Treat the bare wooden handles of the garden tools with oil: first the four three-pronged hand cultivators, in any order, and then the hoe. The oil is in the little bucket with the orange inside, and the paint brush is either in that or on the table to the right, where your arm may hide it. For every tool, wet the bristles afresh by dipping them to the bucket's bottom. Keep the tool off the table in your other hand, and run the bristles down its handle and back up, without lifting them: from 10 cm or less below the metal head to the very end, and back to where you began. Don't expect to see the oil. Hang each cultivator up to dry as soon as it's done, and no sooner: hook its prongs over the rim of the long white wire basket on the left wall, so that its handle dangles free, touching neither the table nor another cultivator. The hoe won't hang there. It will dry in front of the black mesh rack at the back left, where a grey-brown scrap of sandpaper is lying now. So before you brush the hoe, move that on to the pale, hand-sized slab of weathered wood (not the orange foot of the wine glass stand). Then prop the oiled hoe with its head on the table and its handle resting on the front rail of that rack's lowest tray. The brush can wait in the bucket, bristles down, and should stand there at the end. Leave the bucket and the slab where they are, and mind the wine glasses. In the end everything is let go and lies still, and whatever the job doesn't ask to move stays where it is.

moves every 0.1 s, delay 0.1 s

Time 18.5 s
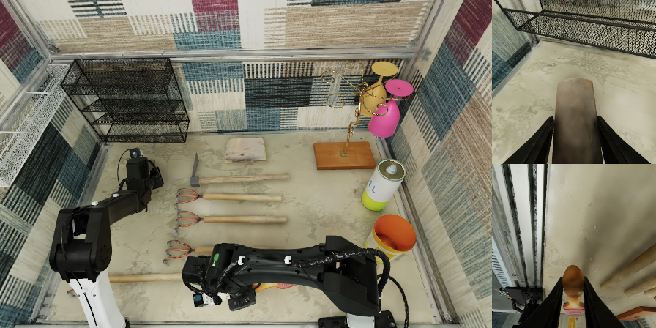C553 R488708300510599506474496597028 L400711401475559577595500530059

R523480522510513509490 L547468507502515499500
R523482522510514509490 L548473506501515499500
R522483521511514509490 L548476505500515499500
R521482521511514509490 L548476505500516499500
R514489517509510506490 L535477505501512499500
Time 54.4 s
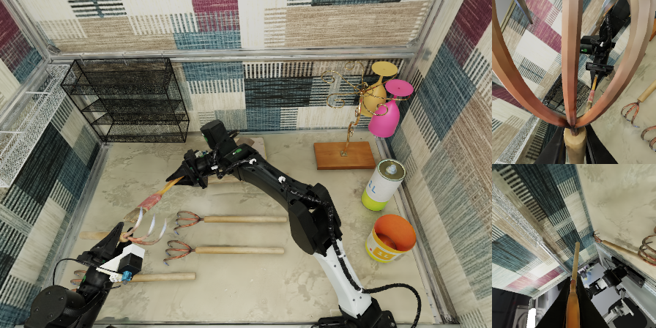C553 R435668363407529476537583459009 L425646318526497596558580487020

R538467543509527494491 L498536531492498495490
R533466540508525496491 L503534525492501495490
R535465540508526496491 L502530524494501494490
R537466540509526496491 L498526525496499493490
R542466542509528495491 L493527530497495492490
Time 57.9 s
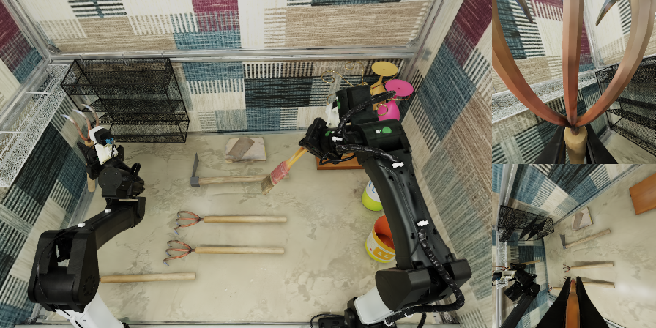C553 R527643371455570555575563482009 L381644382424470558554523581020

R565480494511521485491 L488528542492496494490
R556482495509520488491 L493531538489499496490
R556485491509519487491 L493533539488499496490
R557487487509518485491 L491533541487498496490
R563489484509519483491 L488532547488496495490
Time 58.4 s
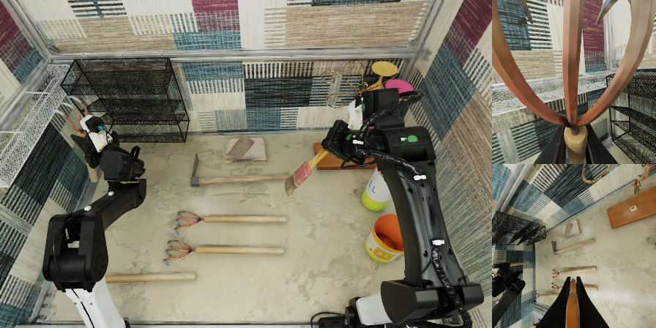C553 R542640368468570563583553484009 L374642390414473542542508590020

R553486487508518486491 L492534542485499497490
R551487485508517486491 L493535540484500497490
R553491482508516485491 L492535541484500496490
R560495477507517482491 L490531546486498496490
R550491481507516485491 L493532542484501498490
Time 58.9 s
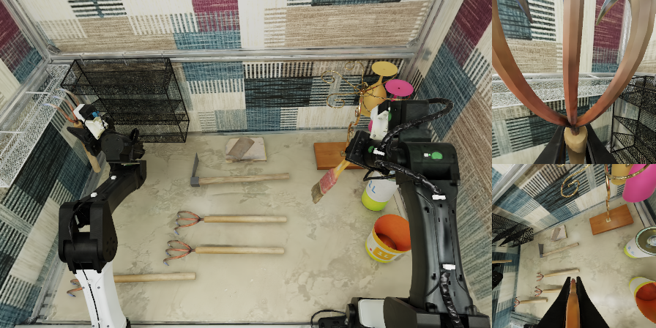C553 R557641361481571568590540484009 L368641398407478528530496595020

R548490480508515484491 L494534541482501498490
R551492479507515484491 L494535541481501498490
R558495475507515482491 L493531544483501498490
R548490481508514486491 L495532540481503499490
R544490479508512485491 L495533538480503499490
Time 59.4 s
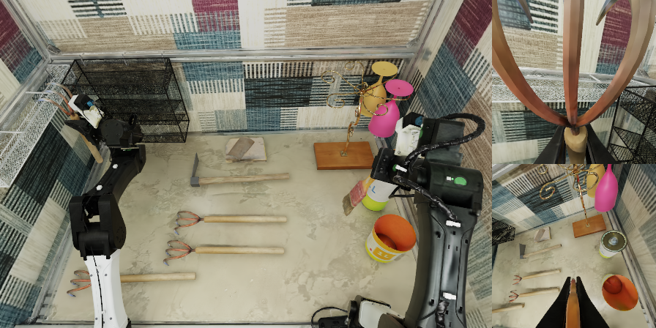C553 R571642352495569572595525483009 L364642403403483518520489597020

R543491480508512485491 L496532538479504499490
R546491479507513485491 L496530539480504500490
R542489482508512486491 L497531538479505501490
R531487488507511489491 L499532536478506501490
R527489490506511491491 L499533535478506502490
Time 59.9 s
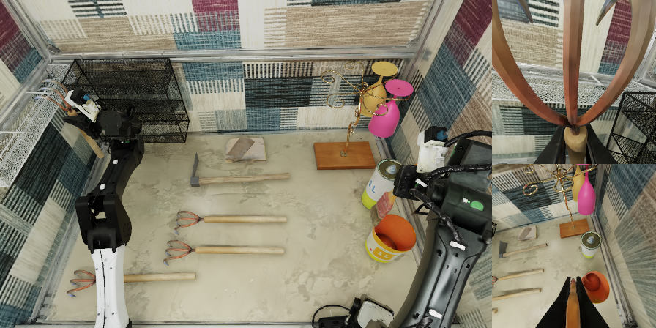C553 R581643345504567574598512484009 L362642406402487512514486598020

R526488490506511491491 L500531535478507502490
R529489489506513492491 L499529535479507502490
R527488489506513493491 L499528534478507502490
R524488491506513493491 L500528534478507502490
R523489491505513494491 L500529534478508502490
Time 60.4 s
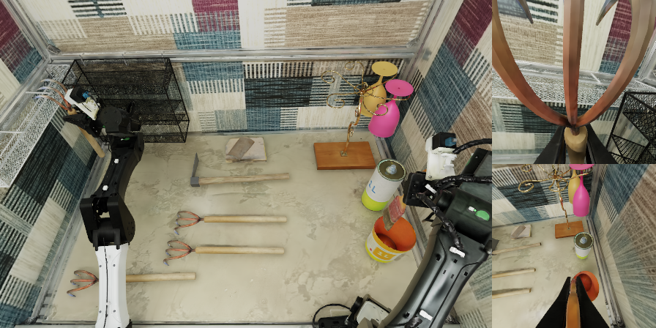C553 R585643342507564576599506486009 L361642408401489509511484598020

R523490491505513494491 L500530534478508503490
R522489492504514495491 L500531534478508503490
R520489492504514496491 L500530534478508503490
R519489493504514496491 L500529534478508503490
R519489493504514497491 L500528533478508503490
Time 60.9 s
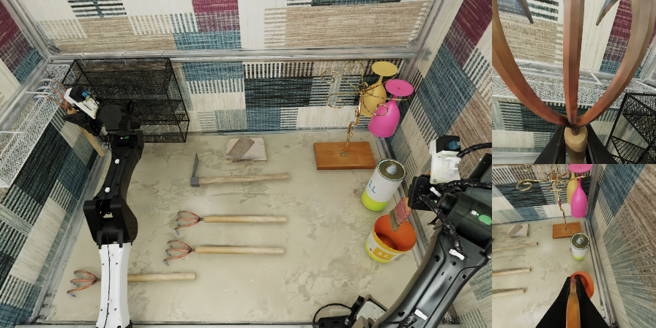C553 R588643341508563577599503487009 L360642409401489507509483598020

R518490493504514497491 L501528532478509503490
R517490494503514498491 L501529532477509503490
R516490494503515498491 L501529532477509503490
R516490494503515498491 L502526531478509503490
R516490494503515498491 L502523529479509503490
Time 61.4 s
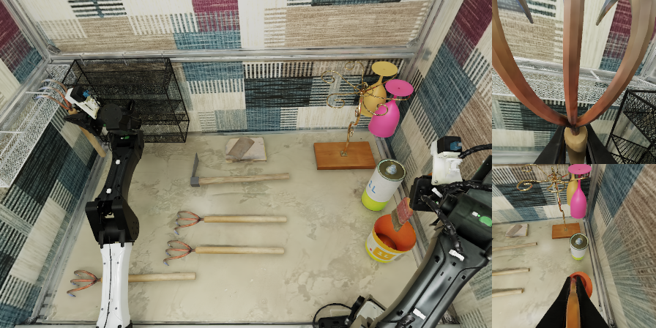C553 R588643341508562578599502488009 L360644410401490507509485599020

R516491494502515499491 L502520527480509504490
R515495495501514500491 L502516524482508503490
R514499496500512502491 L502508517487506503490
R510500497499509502491 L502502511491504502490
R506500498499506501491 L501502507493502501490
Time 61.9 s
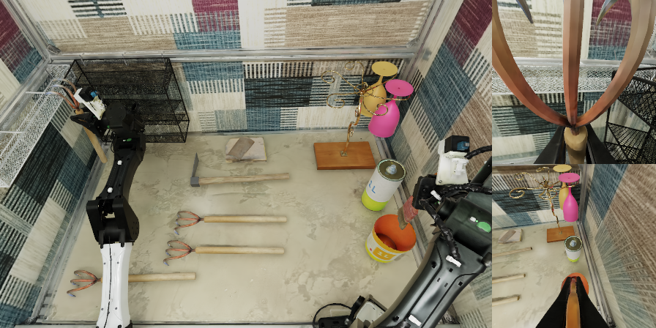C553 R591640340518560578597500478009 L360649416402488516516499599020

R502500499 L501501504495501500490
L501500501497500500490
hold
R498499501 L500498498
R498499501 L500498497
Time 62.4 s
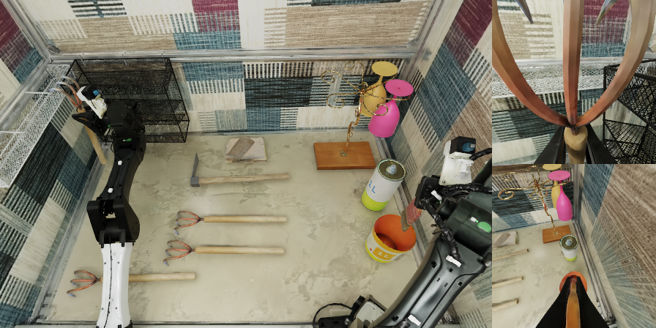C553 R593641339521561577596500473009 L360650417402488518518504598020

R498499501 L500499498
R498499501 L500499498
R498499501 L500499498
R499499500 L500499498
L500499498
L500499498
L500500498
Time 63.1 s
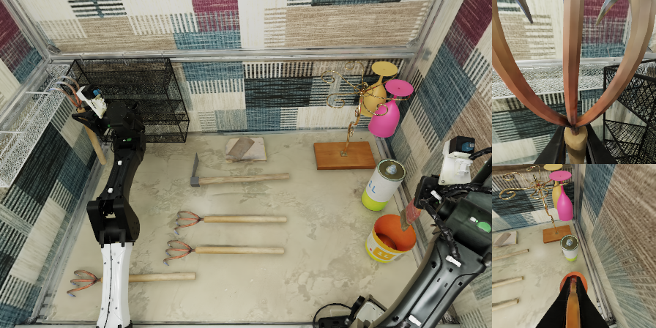C553 R592641339521560577597500474009 L360650417402488518518504598020

hold
hold
hold
hold
hold
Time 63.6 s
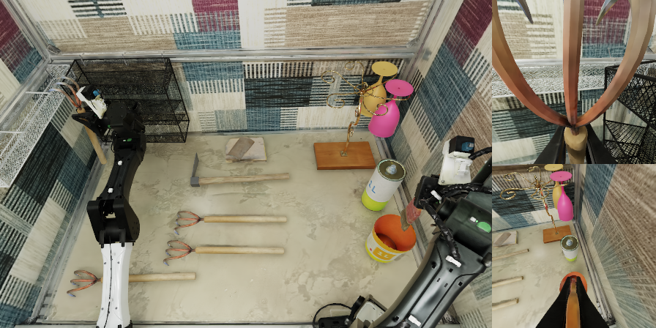C553 R592641339520560577597500475009 L360650417402488518517503598020

L500498499
L500496499
L501496499
L501496499
R501503501 L494496499
R503506502 L488496498
R504515505 L473497497500500501490
R506524507499500499491 L459497496500501502490
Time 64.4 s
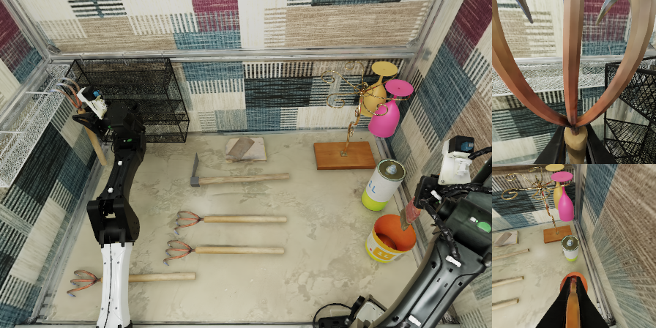C553 R592641340520560577597500475009 L359652417402489517516504599020

R506523506 L463495497
R505524505 L469497498501502502490
R505526505501501497491 L479495500503503502490
R504535504 L491501503504504501490
R504538504 L499509506503504500490
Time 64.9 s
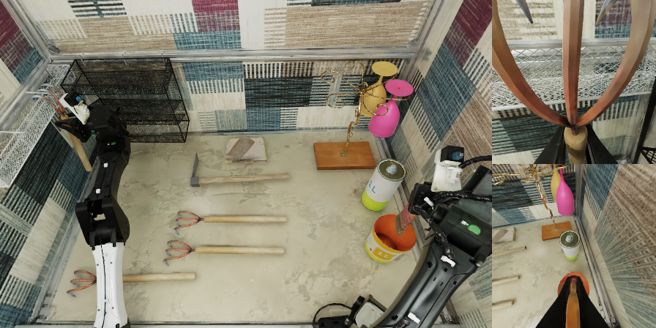C553 R593653341518562576597501476009 L345655415402488514514506599020

R506538504501502497491 L502510505503503500490
R506537503502502497491 L503503503505503500490
R507536503502502497491 L503500501504502500490
R506535503503502497491 L502500501
R506535503502502497491 L501499500502500500537
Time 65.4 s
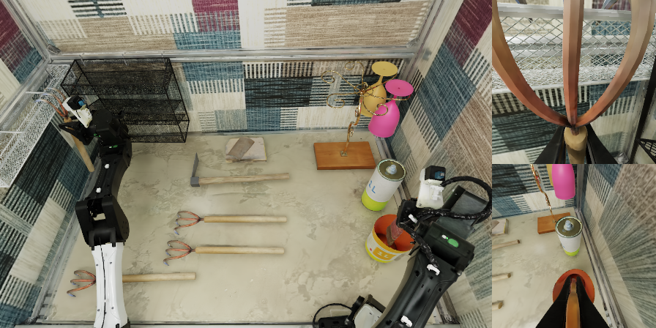C553 R592670341518563576597501477009 L345658416402488516516505599020

R505536502502502498491 L501500500501500500537
R505532502501502498491 L501499500501500500528
R504528502
R504522502501502498491 L503501500
R504520502502502498491 L505501500
